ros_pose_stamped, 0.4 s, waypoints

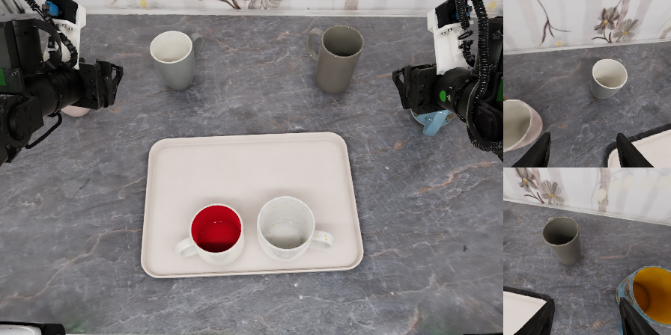R 431 -246 186, 77 22 -60, 25 -97 -3, 61. L 429 265 187, 77 -20 -60, -20 -98 7, 63. Camera 0 2 714, 44 2 -90, 2 -100 -1
right_pose: {position: {x: 0.4313, y: -0.2457, z: 0.1861}, orientation: {x: -0.887, y: -0.107, z: -0.443, w: 0.071}}
right_gripper: {position: 0.0615}
left_pose: {position: {x: 0.4292, y: 0.2650, z: 0.1871}, orientation: {x: 0.892, y: -0.074, z: 0.440, w: 0.075}}
left_gripper: {position: 0.0634}

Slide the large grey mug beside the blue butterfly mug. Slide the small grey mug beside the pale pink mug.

right_pose: {position: {x: 0.4819, y: -0.1841, z: 0.1836}, orientation: {x: -0.925, y: -0.173, z: -0.332, w: 0.069}}
right_gripper: {position: 0.0503}
left_pose: {position: {x: 0.4743, y: 0.2054, z: 0.1815}, orientation: {x: 0.933, y: -0.177, z: 0.304, w: 0.075}}
left_gripper: {position: 0.0510}
